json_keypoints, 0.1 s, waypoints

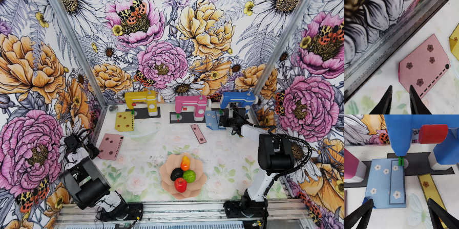R 497 -312 104, 75 -3 -66, -5 -100 -1, 94. L 281 508 74, 46 14 -88, 68 -69 25, 31. Camera -136 68 912, 64 -2 -76, -2 -100 0
{"right": {"points": [407.3, -308.1, 183.4, 500.4, -255.5, 104.8, 494.4, -369.0, 103.8]}, "left": {"points": [225.3, 491.6, 179.5, 297.9, 490.6, 80.6, 263.2, 525.5, 67.8]}}

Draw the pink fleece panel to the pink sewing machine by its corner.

{"right": {"points": [407.5, -307.7, 182.8, 500.6, -255.1, 103.9, 494.5, -369.1, 103.3]}, "left": {"points": [236.5, 496.6, 142.0, 309.5, 495.5, 43.3, 274.1, 530.7, 30.3]}}
